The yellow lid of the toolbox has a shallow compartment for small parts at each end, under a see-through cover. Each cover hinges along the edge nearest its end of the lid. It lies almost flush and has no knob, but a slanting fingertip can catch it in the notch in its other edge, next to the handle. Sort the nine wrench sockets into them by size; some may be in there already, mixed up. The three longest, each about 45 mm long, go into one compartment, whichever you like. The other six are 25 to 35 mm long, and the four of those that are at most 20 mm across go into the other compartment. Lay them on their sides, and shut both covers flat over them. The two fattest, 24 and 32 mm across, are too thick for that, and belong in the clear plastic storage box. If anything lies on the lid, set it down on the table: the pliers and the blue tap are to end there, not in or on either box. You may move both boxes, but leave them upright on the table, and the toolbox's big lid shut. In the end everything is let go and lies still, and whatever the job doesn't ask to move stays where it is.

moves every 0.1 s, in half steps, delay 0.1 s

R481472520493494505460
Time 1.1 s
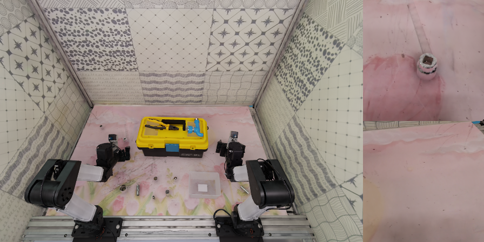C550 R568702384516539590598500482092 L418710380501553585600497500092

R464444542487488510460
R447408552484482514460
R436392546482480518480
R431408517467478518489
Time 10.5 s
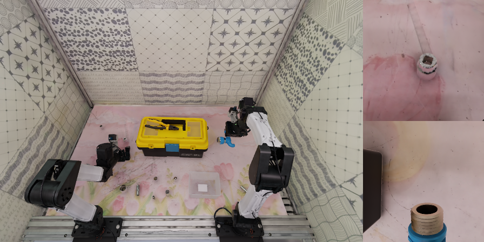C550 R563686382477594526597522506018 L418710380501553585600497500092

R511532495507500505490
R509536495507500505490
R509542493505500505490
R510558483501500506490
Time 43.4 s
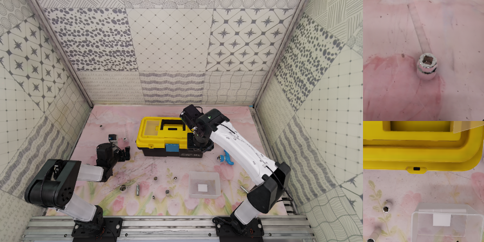C550 R519664349497597523600503500044 L418710380501553585600497500092

R424562448469494506500
R422564444465494504500
R414570433460490501500
R429560441466492502500
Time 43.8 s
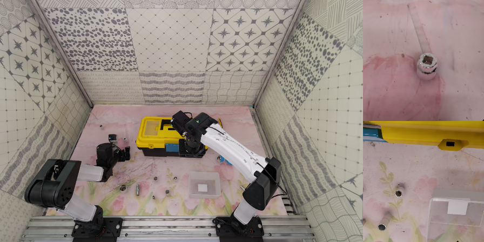C550 R510670343495599513600504504044 L418710380501553585600497500092

R431556439466496502500
R432552435464500501500
R425560426460500499500
R436552435464502499500
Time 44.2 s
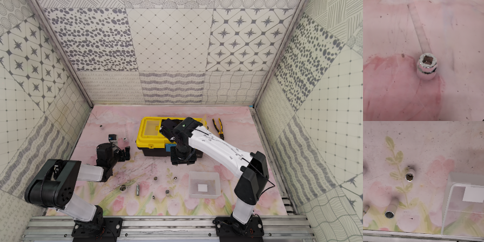C550 R502677337497600500600503507044 L418710380501553585600497500092

R440556436464508499500
R443554438466514502500
R441558438464516501500
R447554445468514500500
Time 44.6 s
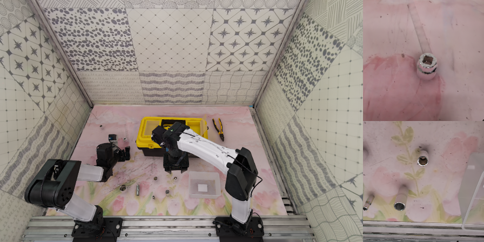C550 R496684331499599487600502504044 L418710380501553585600497500092

R454552452469516502500
R461548459473518503500
R465548461475518503500
R468548464476518501500
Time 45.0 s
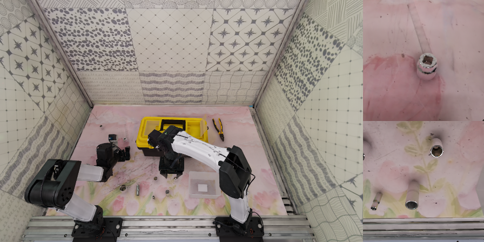C550 R491688328497598480600502497044 L418710380501553585600497500092

R470548464476516499500
R474542466478512499500
R478540469480512499500
R480542469480512499500
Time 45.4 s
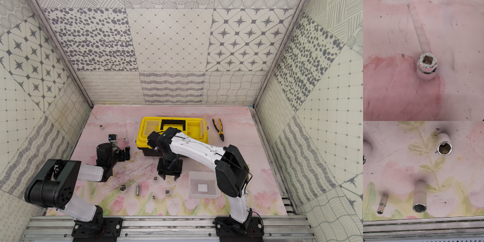C550 R489691327495597476599502490044 L418710380501553585600497500092

R481544471480514499500
R481542471480512499500
R483536472482508500500
R485530472482506500500
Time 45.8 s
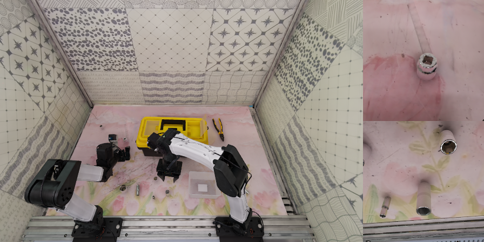C550 R488693326494596474599503485044 L418710380501553585600497500092

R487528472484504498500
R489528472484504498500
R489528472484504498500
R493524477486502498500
